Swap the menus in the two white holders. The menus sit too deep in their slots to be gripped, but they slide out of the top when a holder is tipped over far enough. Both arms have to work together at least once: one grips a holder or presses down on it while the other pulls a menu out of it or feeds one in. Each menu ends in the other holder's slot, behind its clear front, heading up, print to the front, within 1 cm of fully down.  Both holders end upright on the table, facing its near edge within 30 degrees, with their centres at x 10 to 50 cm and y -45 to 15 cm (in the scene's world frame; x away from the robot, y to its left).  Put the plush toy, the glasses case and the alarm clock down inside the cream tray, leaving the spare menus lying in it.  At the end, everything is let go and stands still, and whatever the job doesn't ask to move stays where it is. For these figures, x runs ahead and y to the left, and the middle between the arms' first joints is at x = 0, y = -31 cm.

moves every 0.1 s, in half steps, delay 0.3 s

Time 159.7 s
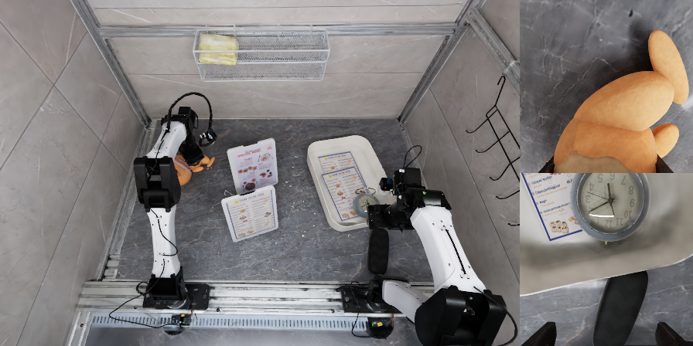C558 R591703324502598519600499495075 L429723401490599513560517421061

R510536422498528499500 L498444473498502499490
R508532435496524499500 L501420460502504497490
R509530443494520501500 L505398451505506496490
R507528455492516501500 L508404463508506496490
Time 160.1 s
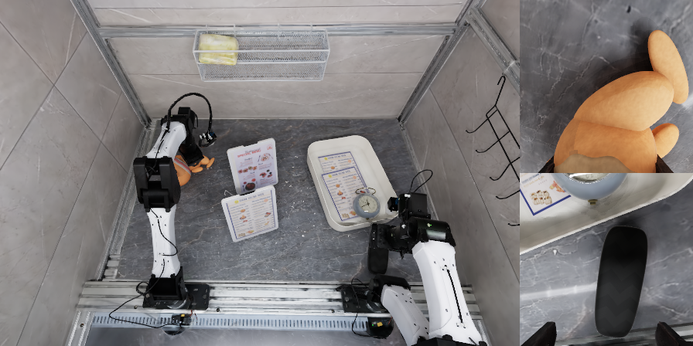C558 R592706311504597524598500481075 L428723400490599512559516421061

R506524466492512501500 L511406463509506495490
R502520478492506501500 L512418451508508493490
R504518482493506499500 L515422435503510492490
R502516484494506501500 L512430451505508494490
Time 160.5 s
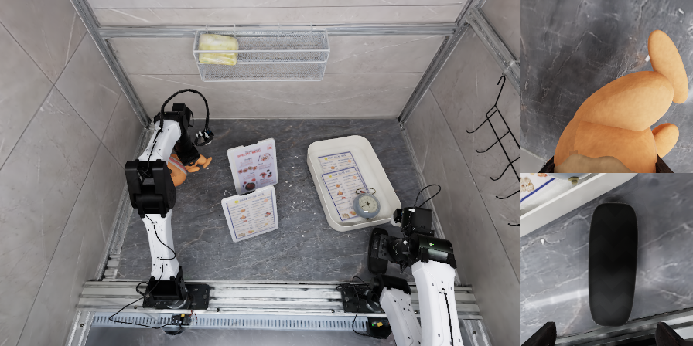C558 R592708305506596525596500474075 L428713395490599513557517420061

R504516485494506501500 L516422454508508493490
R503512487494504501500 L518424448508508493490
R502508494 L521422438508510493490
R501504496 L519432449508508493490
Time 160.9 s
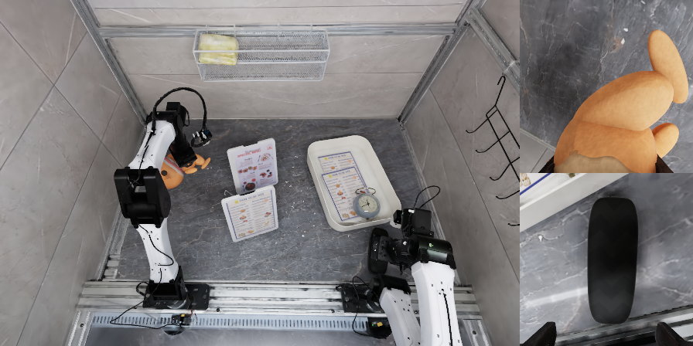C558 R592709304506597524596501473075 L429703387493598517554518418061

L524430450508510493490
L530434445506510492490
L536432434506512492490
L532442446506510492490
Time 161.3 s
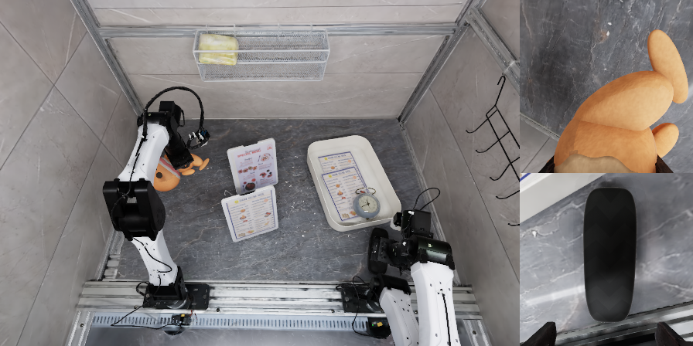C558 R593710302506597522596500471075 L430693380495598520552520417061

L540438445506510492490
L547440443506512492490
L553440432506512492490
L544450443506510492490
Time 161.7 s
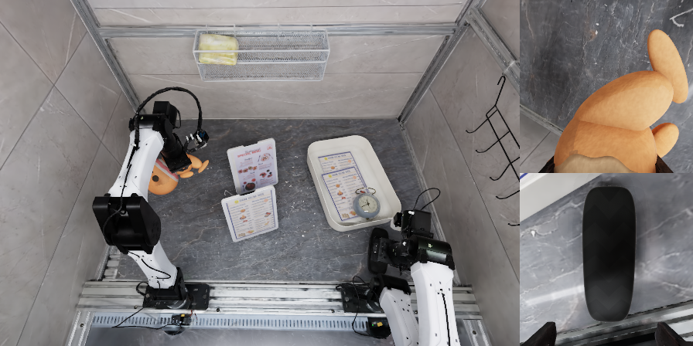C558 R593711302506597522596500471075 L432685372497597524550522416061

L544446443506508492490
L548450441506508492490
L557448433505510491490
L546456444503506492490
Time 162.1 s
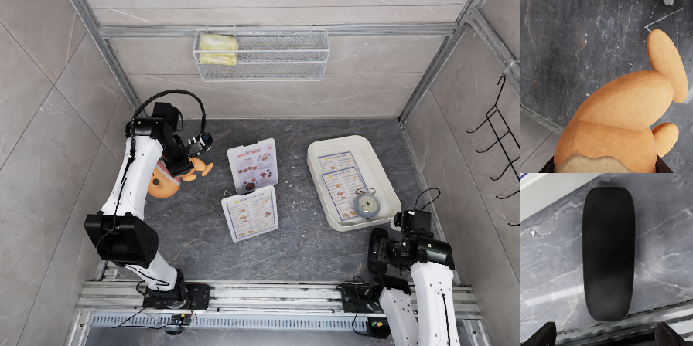C558 R593711302506597522596500471075 L437678365500596527545524414061

L547456443505504491490
L551458441505504491490
L562454434506506492490
L547462446505504494490
